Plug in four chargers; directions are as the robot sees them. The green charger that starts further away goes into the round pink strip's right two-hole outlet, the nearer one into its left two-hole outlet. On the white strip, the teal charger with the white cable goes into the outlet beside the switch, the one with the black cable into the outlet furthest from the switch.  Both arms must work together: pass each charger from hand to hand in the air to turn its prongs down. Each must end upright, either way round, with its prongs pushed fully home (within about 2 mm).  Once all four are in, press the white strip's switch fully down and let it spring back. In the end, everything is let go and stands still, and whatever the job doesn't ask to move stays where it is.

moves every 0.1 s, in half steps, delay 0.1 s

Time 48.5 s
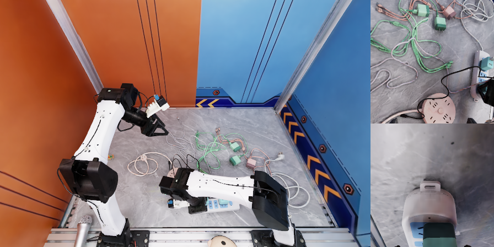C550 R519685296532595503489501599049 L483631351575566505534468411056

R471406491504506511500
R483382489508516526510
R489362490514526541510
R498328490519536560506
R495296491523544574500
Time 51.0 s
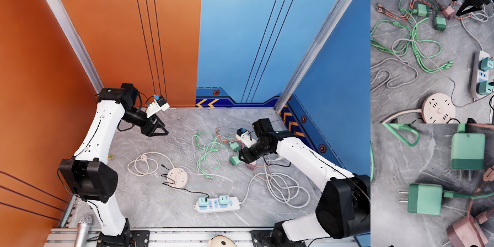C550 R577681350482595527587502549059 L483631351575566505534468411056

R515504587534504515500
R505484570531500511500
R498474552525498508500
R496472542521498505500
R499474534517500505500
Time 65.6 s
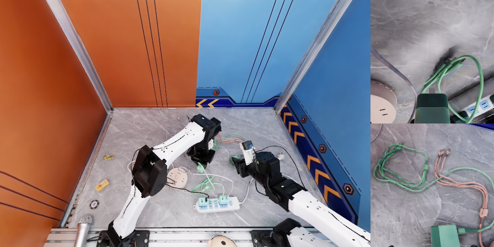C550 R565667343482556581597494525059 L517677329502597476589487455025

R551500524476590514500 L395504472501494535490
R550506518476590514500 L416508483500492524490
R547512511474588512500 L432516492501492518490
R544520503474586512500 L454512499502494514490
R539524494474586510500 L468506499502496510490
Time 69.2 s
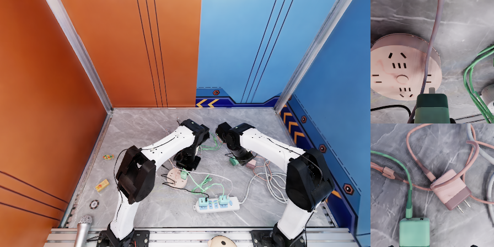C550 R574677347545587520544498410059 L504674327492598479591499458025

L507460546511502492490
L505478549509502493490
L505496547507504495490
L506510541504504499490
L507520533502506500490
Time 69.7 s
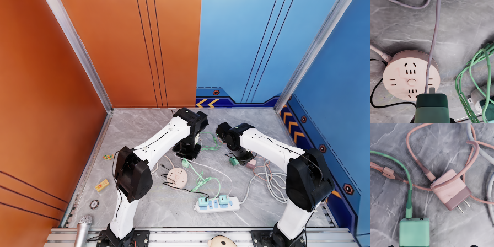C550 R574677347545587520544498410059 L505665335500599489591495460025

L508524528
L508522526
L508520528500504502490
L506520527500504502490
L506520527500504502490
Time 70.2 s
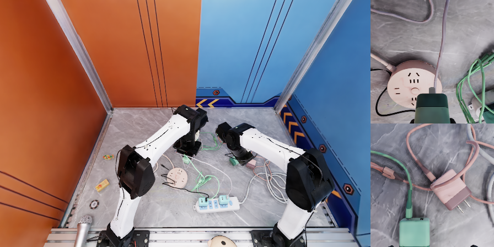C550 R574677347545587520544498410059 L505665339501600491591495459025

L507522523
L505522519500504502490
L504524515
L504522513
L504522511
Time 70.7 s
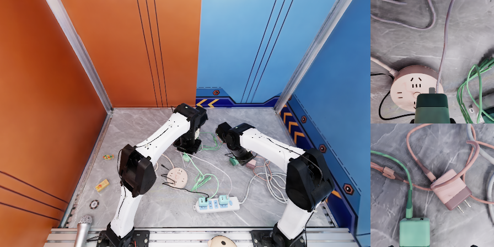C550 R574677347545587520544498410059 L505665341501600491591495459025

L504522511
L504522511
L504522511
L503522509
L503514507
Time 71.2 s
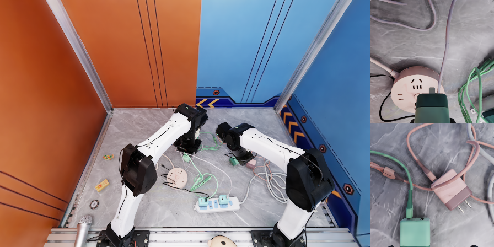C550 R574677347545587520544498410059 L505668341500599490591496458025

L503504505
L503498505
L503498505
L504498503
hold
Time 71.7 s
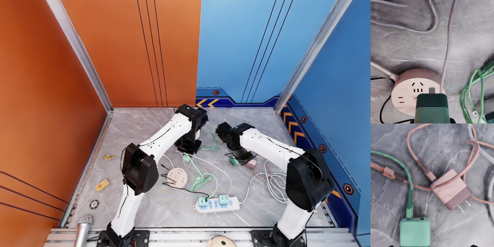C550 R574677347545587520544498410059 L506668342499599490590496458025

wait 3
L495502495
L489502492498500502490
L474508482493500505490
L460508472491500507490
L444508459486500510490
L440498456489500508490
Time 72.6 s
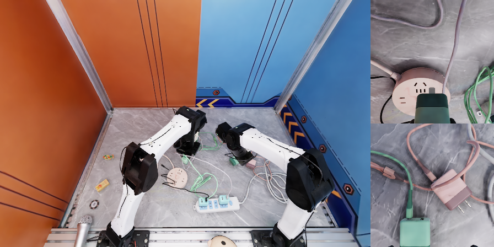C550 R574677347545587520544498410059 L502673340495599484591497458025

L455482467
L460480470498500502490
L466484472498502502490
L464488470495502503490
L466490472495502503490
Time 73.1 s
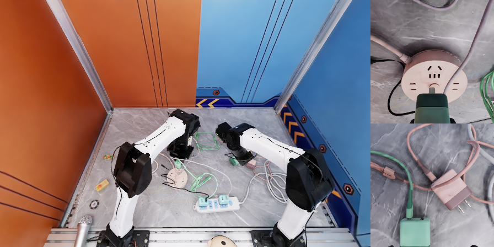C550 R574677347545587520544498410059 L495674335493598480591498459025

L473488478
L477486478498500502490
L477484478498500502490
L475486476497500504490
L473486476
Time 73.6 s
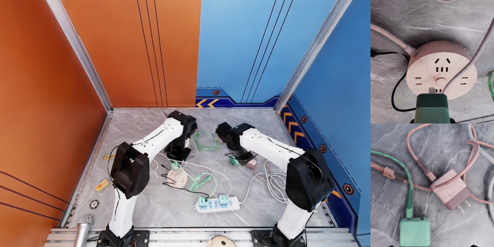C550 R574677347545587520544498410059 L492675334491597478591499459025

L477486478
L479484481498502502490
L482484483
L484484483
L485484481
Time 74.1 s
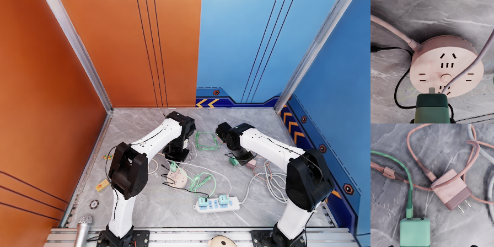C550 R574677347545587520544498410059 L490675333490597477591499458025

L487484482
L487484482
L487484482
L488484486
L490488488
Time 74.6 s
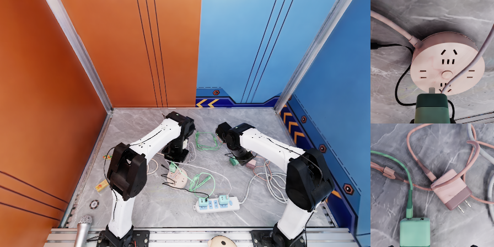C550 R574677347545587520544498410059 L490673332491597478591499458025

L493496493
L495502493
L499504496
hold
hold
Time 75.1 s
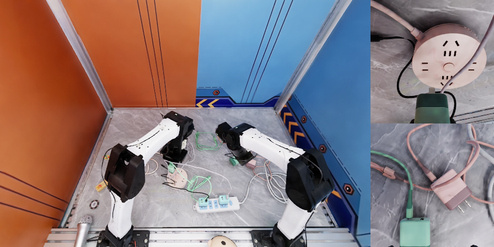C550 R574677347545587520544498410059 L489672331490597477591499458025

hold
L498510500
L494516499
L490530497
L488540502
L497538504507500497490
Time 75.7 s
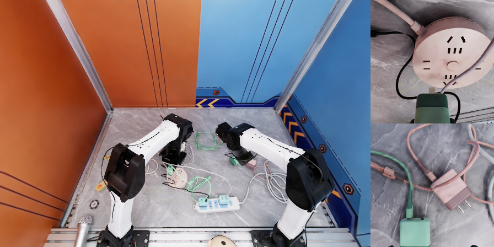C550 R574677347545587520544498410059 L486677328488595473591500458025

L509530507509500495490
L533516507511500494490
L550506504509500495490
L563500498509500495490
L568500494507498495490
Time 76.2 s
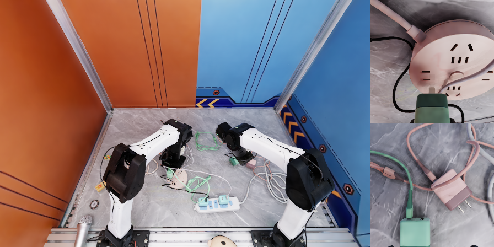C550 R574677347545587520544498410059 L488680327487596475590500457025

L555502498505496497490
L546506501503494496490
L542510500500494498490
L543514498
L543514496
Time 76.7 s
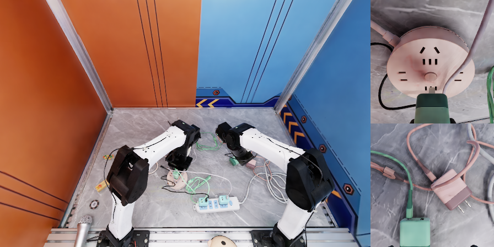C550 R574677347545587520544498410059 L495679326488597478590501457025

L537514496
L535512495
L535512493
L537512494
L533512493
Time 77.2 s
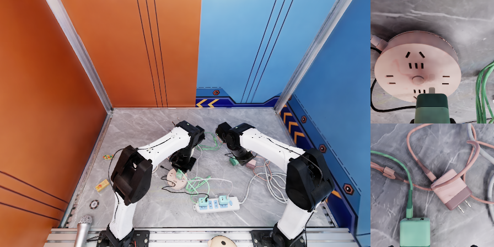C550 R574677347545587520544498410059 L498679325488597479590502457025

L527512496
L523512497
L521512497
L520512499
L520514499
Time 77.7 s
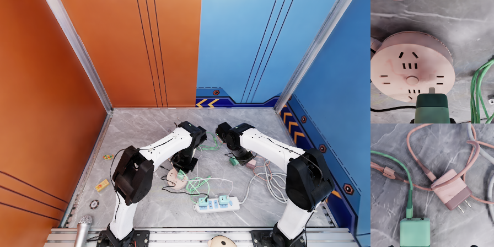C550 R574677347545587520544498410059 L500679325488597478591501458025

L518512499
L512508498
L508502499
L504498503
L501498504
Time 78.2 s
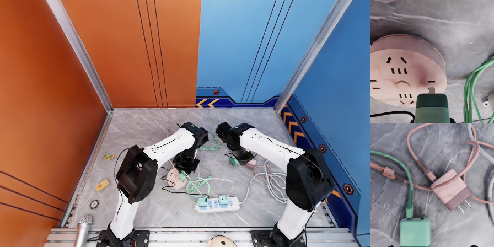C550 R574677347545587520544498410059 L501681324489596476591501459025

hold
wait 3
L498506500
L496510497
L493516495
L491516493
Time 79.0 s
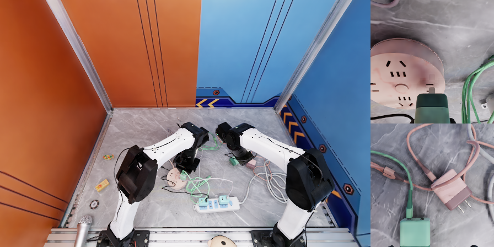C550 R574677347545587520544498410059 L502682325489597477591500459025

L491510493
L495502495
L493500495
L491500493
L491500493
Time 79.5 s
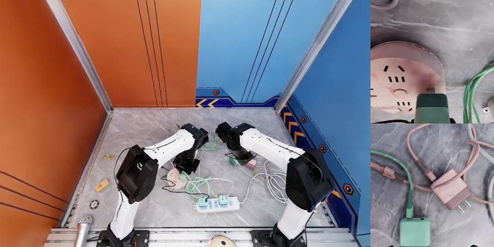C550 R574677347545587520544498410059 L502683325489597477591500459025

L493498495
L495496495
L495496495
L495496495
L496496497
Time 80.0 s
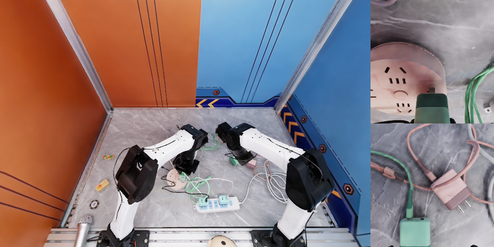C550 R574677347545587520544498410059 L501683324489597477591500459025

L498496500
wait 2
L497494495500504500490
L491494491500506498490
L490494488500508498490
L493494491502506498490
L500498500
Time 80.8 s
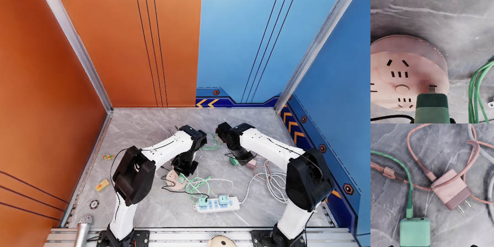C550 R574677347545587520544498410059 L499682322489596476590500457025

L503500505
L503502505
L503502505
L503502505
L505500505
L505500505
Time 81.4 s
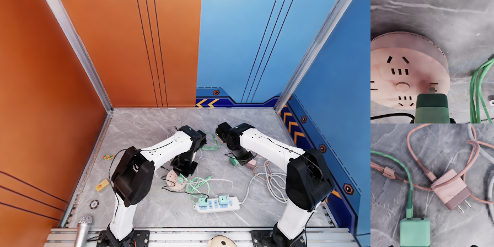C550 R574677347545587520544498410059 L499682322489597476590500457025

L504500503
L504498503
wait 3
L500498500
L500498498
L500502498
L500508498
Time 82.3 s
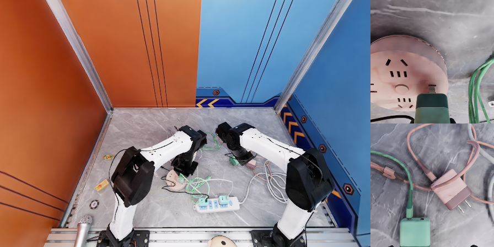C550 R574677347545587520544498410059 L500682322490597477590499456025

L500514500
L498520498
L498520498
L498522498
L498526500
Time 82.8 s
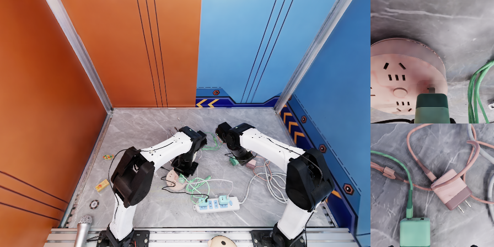C550 R574677347545587520544498410059 L500683322490597478590499456025

L498528500
L498534500
L498538502
L498542500495500503490
L498546502495500505490
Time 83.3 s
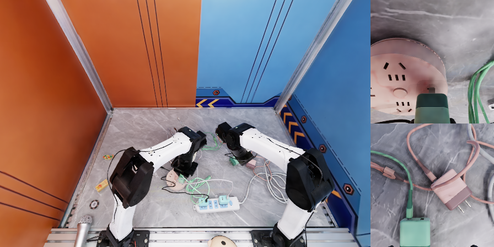C550 R574677347545587520544498410059 L500684322491597479590499456025

L499550504495500505490
L501546506495500505490
L499548504495500505490
L499550504495500505490
L497554504495500507490
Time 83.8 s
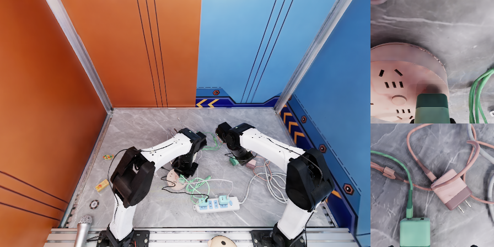C550 R574677347545587520544498410059 L500686323491597480590499455025

L497558506495500507490
L499564506495500507490
L499566508497500508490
L498572510497500508490
L500576510497500508490
L500578512497500510490
L500500500500500500490
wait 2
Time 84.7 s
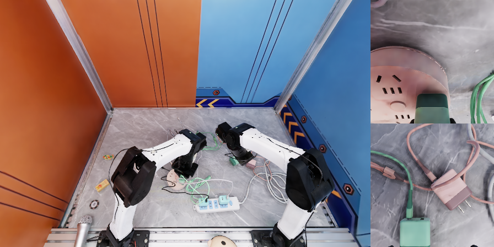C550 R574677347545587520544498410059 L500687323491598480589499455025

L502504502
R490504498500500500494 L502504502500500500526
R480508499500500500494 L502504502500500500526
R456520499 L502504502500500500523
R460518498
R472512496
R493502495
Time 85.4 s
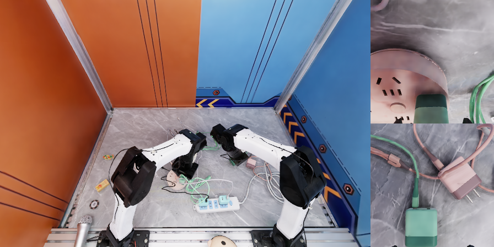C550 R568680347545587521545498411054 L501687323492598480589499455050

R498498498
hold
hold
hold
hold
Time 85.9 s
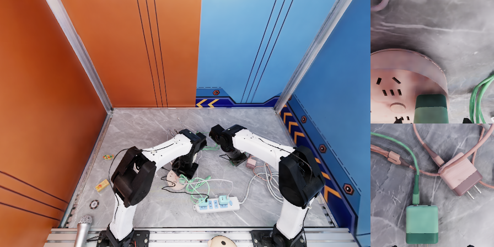C550 R568680347545587521544499410054 L501687323492598480589499455050

hold
hold
hold
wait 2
L500494500500500500505
L500486502500500500505
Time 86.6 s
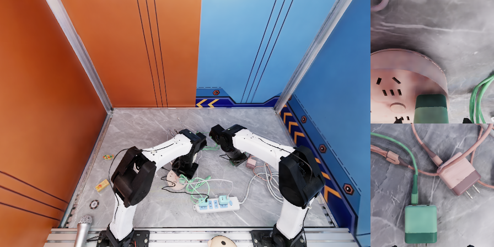C550 R568680347545587520543498410054 L501687323492598480589499455052

L497466504
L497448506
L491426507498500498500
L484414510497500495500
L473400516497504481500
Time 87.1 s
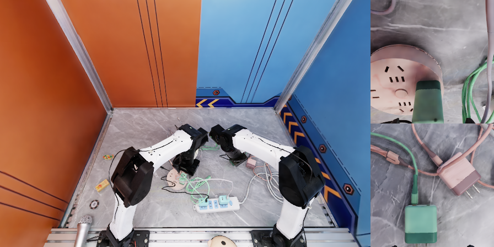C550 R568680347545587520543498410054 L503678326493598482589498454054

L462388526497506469500
R494506499 L458376538504510450500
R490512500500498500500 L467362545515516431500
R481528503 L492362549520524420500
R473546506500496502500 L520368556526530413500
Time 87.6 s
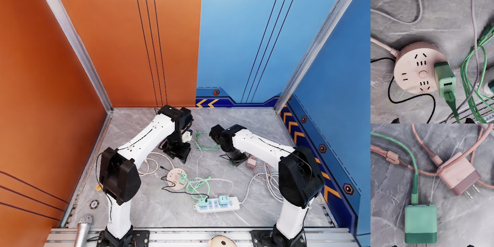C550 R568681347545587520543498410054 L494658336519597485584476451054

R472564510 L553384563526536411500
R478574513 L571396566526540409500
R496576512 L580406571528542411500
R506574511 L580416573528542413500
R510558512 L568428561526538425500
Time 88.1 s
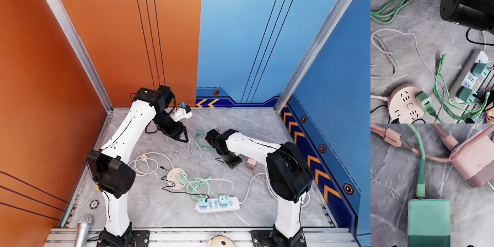C550 R565692348545587520545497411054 L503640350560579492554451432054

R508542511 L555432549526532435500
R509528509 L538444526521522453500
R508520503 L524456512515514466500
R508518499 L515466508510508475500
R509518495 L511472510509506481500
